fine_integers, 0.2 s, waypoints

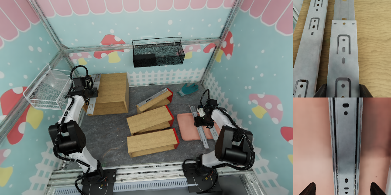R 271 -385 62, 19 0 -98, -2 -100 -1, 69. L 507 371 216, 73 3 -68, 3 -100 -1, 41. Camera -104 2 863, 63 -2 -77, -6 -100 -3
27074,-38497,6152,-31218,371,-2920,6911,50676,37089,21584,-28658,-341,-12398,4069

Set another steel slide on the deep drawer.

28771,-38788,7204,-31145,247,-4103,6890,50630,37028,21272,-28736,-338,-12322,0
